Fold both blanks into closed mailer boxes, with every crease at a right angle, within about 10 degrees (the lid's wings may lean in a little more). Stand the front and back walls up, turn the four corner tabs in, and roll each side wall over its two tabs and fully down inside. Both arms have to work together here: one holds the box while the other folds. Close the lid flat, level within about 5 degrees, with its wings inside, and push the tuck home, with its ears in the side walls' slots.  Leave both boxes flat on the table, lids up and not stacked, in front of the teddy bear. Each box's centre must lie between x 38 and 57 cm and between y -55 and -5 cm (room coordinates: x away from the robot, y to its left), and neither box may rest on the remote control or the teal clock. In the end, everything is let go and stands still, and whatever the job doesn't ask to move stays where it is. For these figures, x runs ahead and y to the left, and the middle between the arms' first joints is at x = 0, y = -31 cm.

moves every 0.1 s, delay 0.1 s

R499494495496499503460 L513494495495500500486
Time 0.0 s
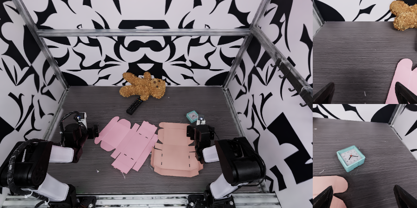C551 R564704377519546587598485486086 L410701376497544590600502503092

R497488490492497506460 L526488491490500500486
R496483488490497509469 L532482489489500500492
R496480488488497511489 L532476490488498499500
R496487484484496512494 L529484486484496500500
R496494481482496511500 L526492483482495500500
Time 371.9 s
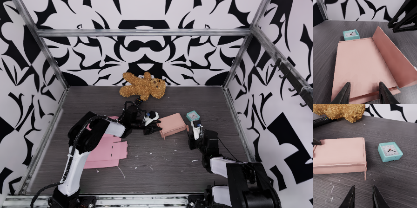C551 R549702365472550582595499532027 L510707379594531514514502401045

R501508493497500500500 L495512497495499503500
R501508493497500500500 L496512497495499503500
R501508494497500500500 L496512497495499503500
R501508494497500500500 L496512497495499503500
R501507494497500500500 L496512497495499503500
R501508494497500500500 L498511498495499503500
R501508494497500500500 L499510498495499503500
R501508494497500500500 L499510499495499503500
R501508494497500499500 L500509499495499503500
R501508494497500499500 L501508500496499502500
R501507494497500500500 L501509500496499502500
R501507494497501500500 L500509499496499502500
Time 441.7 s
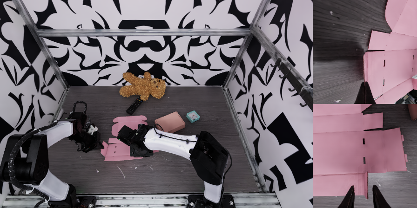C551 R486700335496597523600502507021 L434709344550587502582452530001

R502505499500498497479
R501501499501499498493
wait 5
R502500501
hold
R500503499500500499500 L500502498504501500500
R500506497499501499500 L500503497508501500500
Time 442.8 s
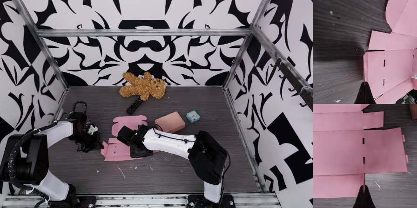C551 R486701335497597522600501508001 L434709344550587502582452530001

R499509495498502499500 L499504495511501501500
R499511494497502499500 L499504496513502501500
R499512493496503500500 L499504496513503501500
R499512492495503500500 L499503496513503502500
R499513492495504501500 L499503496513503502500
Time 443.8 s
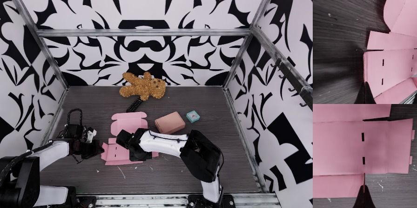C551 R485708332501599516600498505001 L434713341549582530583446511001

R498511493495503502500 L499502497510504502500
R499508494496503502500 L499500498506503501500
R499505495497502502500 L499499499502503501500
R499504496497502501500 L499499498501503501500
R499503496497502501500 L500499498501503501500
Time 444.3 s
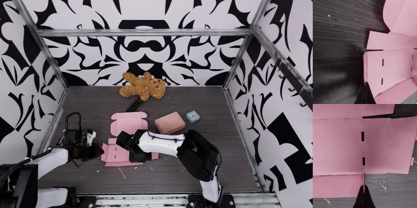C551 R485711331501599514600499504001 L434714341549580535584446506001

R499503496498502501500 L500499498
R499502496498502501526 L500499498
R499502497498502501526 L499499498
R499502497498501501518 L499499498
R500502497 L500499498
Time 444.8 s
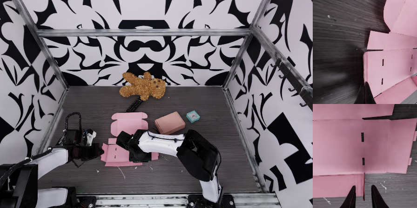C551 R485711331501599513600499503026 L434714341548580535585447505001

R499502497 L501499498
R499502497 L501499498
R499502497 L500499498
R499502497 L500499498
R500487495 L500499498
R500472493 L500499498
R499470493 L500499498
R497458492499501503500 L501499498
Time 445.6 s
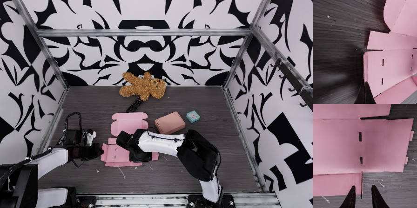C551 R485708330503599512600497503026 L434714341548580535585447504001

R499450490499501503500 L501499498
R500454491499501503500 L500499498
R500465492499500503500 L500499498
R503480492 L500499498
R503481506501499507540 L501499498
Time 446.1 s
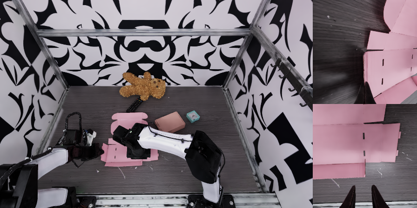C551 R485698330502599513600498502026 L434714341548580535585447504001

R500474521505497514540 L501499498
R499471526506497516522 L500499498
R504478534508496519500 L500499498
R507489536509494520500 L500498498
R507495532509493519500 L501499498
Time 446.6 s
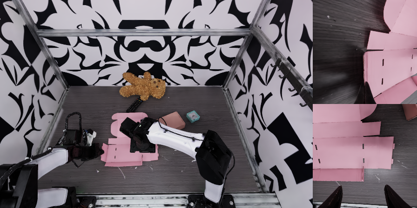C551 R489694338490598518599510503066 L434714341548580535585447504001

R503494537511492522500 L501498498
R498490541513491525500 L500499498
R497488539512491524500 L500499498
R494495536514491525500 L500499498
R488500529515490526500 L501499498
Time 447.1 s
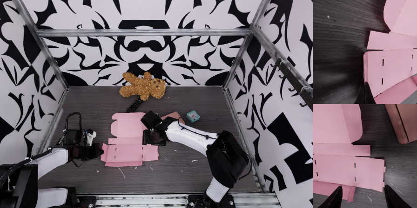C551 R497700352470592526596529508066 L434714341548580535585447504001

R487502522514490524500 L500499498
R483497520515491522500 L500499498
R479491520515492521500 L500499498
R480491517514493519500 L501499498
R483491515512495517500 L501499498
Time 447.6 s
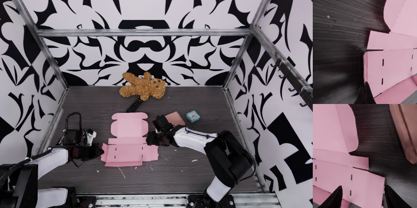C551 R497708354456585530590541515066 L434714341548580535585447504001

R485492513510495515500 L501499498
R487493512509496513500 L501499498
R488495510508496511500 L501499498
R489495509508496511500 L500499498
R490495509507496510500 L500499498
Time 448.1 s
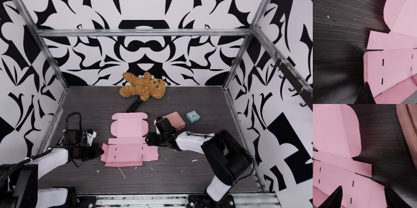C551 R495710356448579534586548519066 L434714341548580535585447504001

R491493509507496509500 L501499498
R491490508506496508500 L501499498
R491488507505497507500 L501499498
R492488506505497507500 L500499498
R493489505504497506500 L501499498
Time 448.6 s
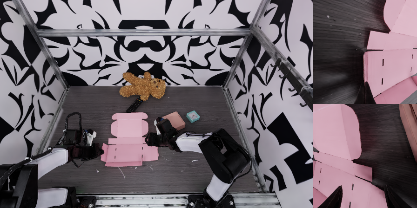C551 R495711357445576535584550521066 L434714340548580535585447504001

R493490505504497506500 L501499498
R494490504504497505500 L501499498
R494490504504497505500 L501499498
R494490504504497505500 L501499498
R494491504504497505500 L501499498
R494490504504497505500 L500499498
R494490504504497505500 L501499498
R494490504504498505500 L501499499
R494490504503498505500
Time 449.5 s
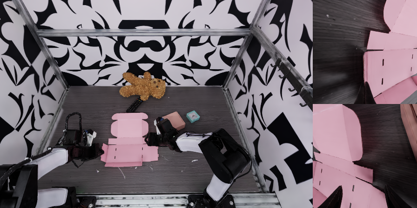C551 R495711357445576535584551521066 L434714340548581534585447504001

R494490504503498505500
R494490504503498505500
R494490504503498505500
R494490504503497505500
R494491504503498505500
R495492504503498504500
R496493503503498503500
R497494502503499503500
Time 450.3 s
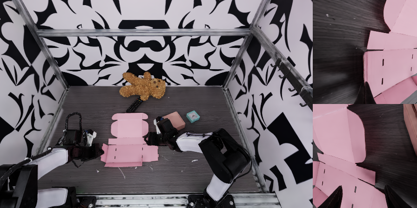C551 R494710358443574535582553522066 L434714340548581534585447504001

R497495502502499502500
R498495502502499502500
R498495502502499502500
R498495502
R498495502
R498495502502499502500
R498499504
R498504506502500501500
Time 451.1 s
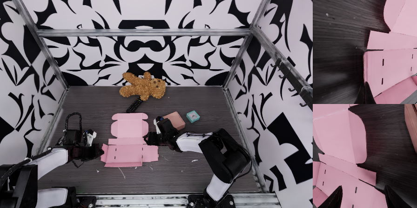C551 R493709358442573536581553523066 L434714340548581534585447504001

R498509507501500500500
R499513507500501498500
R499513508
R498510511502502499500
R498504512503502499500
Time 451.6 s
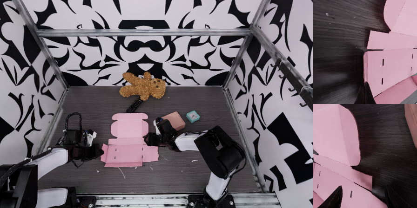C551 R493715359443574535582553522066 L434714340549581534585447504001

R498499511503502500500
R499500508
R500500507
R493500506
R486500505
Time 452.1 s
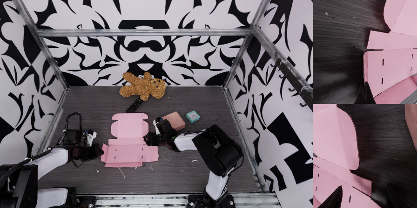C551 R493715360443573537582553522066 L434714340549581534585447504001

R479500505
R476500503
R481500501
R490500501
R491499501499502498490
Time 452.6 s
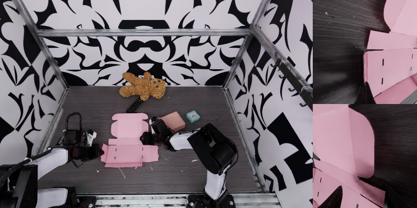C551 R487715361443573538582552523064 L434714340549581534585447504001

R488498500499503496490
R484497498500503495494
R484497497500503495500
R486498497499502497500
R486497497
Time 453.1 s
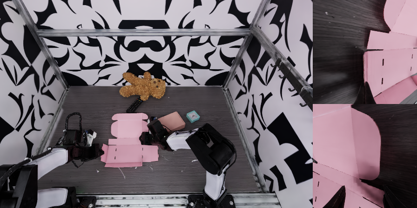C551 R486715362450577540586546520057 L434714340549581533585447504001

R487496496
R487494495499500497480
R488493495499502493480
R486490494500502491488
R482487492500502491500
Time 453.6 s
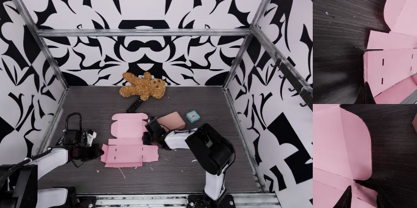C551 R488715362460581542591537516037 L434714340549581534585447504001

R484488492500502490500
R488489493499504489500
R502498497499508484500
R510505498498510480500
R512507497499510478500
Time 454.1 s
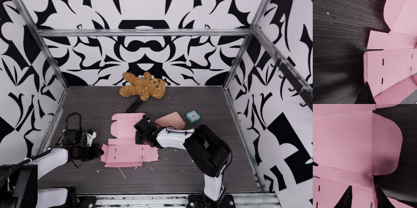C551 R481711360469585543595528514036 L434714340549581534585447504001

R512506497499510477500
R513504497500510477500
R514503497500510477500
R515503496500508482500
R515502496500506487500
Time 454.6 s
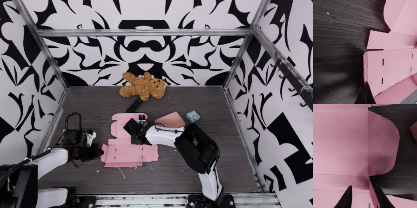C551 R481712361490589545600508506036 L434714340549581534585447504001

R514501496500504491500
R509500498501503493500
R506499499501503494500
R505498499501503495500
R504498499501502496500
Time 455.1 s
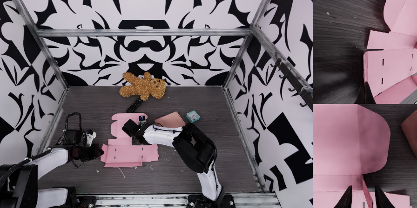C551 R484713360495590544600503504036 L434714340549581534585447504001

R504499499501502496500
R504499499501502496500
R504499499501502496500
R504499499501502496500
R504499499501502496500
R504499499501502496500
R503499499501501496500
R501499499501501497500
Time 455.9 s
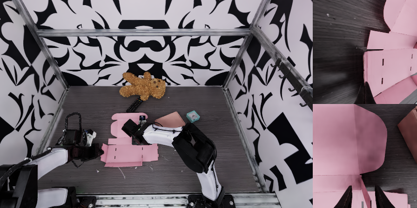C551 R485713360498590545600501503036 L434714340549580534585447504001

hold
hold
hold
hold
hold
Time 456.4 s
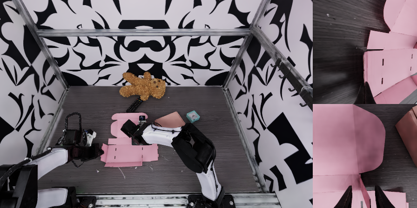C551 R485713360500589545600499502036 L434714340549580534585447504001

hold
hold
hold
R499500500500500500484
R497500500500500500484
R498500500500500500471
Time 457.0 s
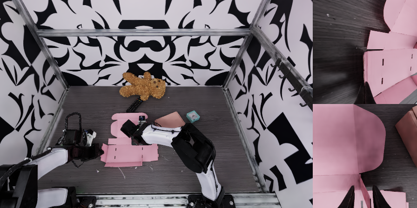C551 R484713360500589545600499502021 L434714340549580534585447504001

R498500500500500500479
R500500500500500500494
hold
hold
hold
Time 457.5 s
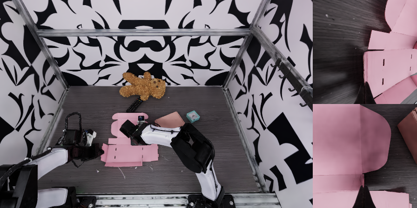C551 R484712360500589545600499503001 L434714340549580534585447504001

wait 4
L499500499499499500530
L499500499499499500530
L499500499499500500520
hold
hold
hold
L493489494
L485477489
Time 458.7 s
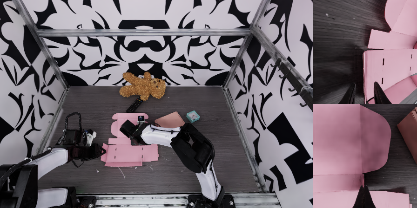C551 R484712360500589545600499502001 L434714340549581533585447505030

L480467486
L480462481
L490476480499504499500
L499490481497505498500
L506497471492500498537
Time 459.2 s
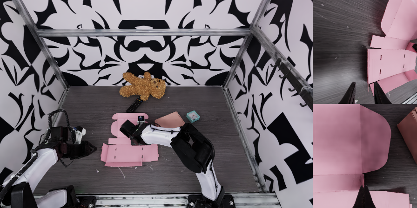C551 R484712360500589545600499502001 L425703337546581537586449506030

L505496463489494497537
L507496461487489498519
L508503460484486498500
L514516472480485499500
L517523484480485499500
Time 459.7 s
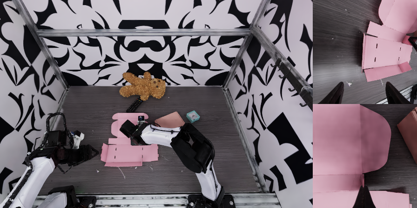C551 R484712360500589545600499502001 L429699328545583534583448517066

L517523496483485500500
L507518501489486501500
L504514505493487501500
L504511506495488501500
L506512505495490501500
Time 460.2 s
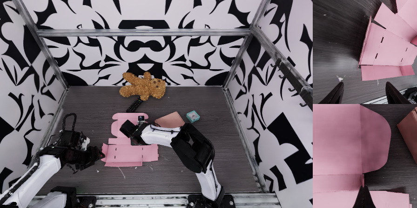C551 R484712360500589545600499502001 L434704327542587525580451534066

L506511504495492501500
L504510504496492501500
L504509504497493501500
L504508504497493501500
L504507504497494501500
